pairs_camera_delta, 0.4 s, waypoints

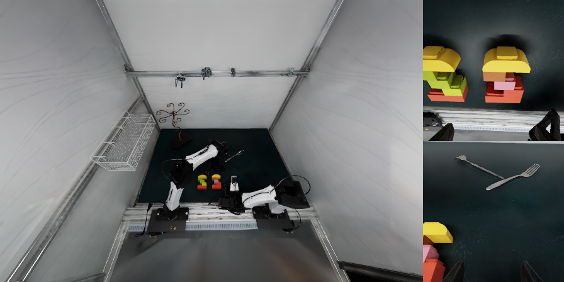R 139 294 822, -1 -42 91, 100 -1 1, 55. L 21 229 820, -1 83 56, 100 -1 3, 81. Camera 886, 0 -64 -77

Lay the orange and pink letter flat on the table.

done
